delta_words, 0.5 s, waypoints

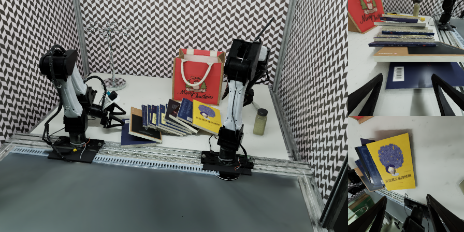R 257 598 1102, -46 88 7, 86 47 -20, 76. L -226 685 1103, 94 34 7, 8 -2 -100, 93. Camera 733, 1 52 85, 100 -1 0

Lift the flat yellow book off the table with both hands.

R right 71 up 28 near 18 tipnear 1 cw 3 tipright 18 open 8 L right 0 open 1
